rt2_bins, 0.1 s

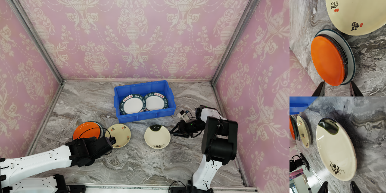R 290 -237 68, 0 76 -65, -1 -65 -76, 31. L 207 182 106, 63 22 -75, -68 -32 -66, 36. Camera -107 -91 886, 62 2 -78, 2 -100 -1

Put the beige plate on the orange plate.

0 128 128 128 128 128 128 174 128 119 128 130 125 120 174
